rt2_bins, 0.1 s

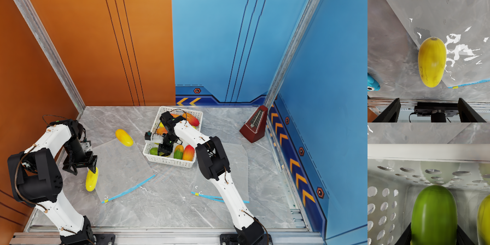R 406 56 25, -10 47 -88, 99 -8 -15, 48. L 260 370 97, -24 -3 -97, 10 -99 1, 77. Camera -136 -58 890, 65 -1 -76, 0 -100 1

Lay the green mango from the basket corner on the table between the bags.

0 128 128 128 128 128 128 159 128 128 128 128 128 128 45
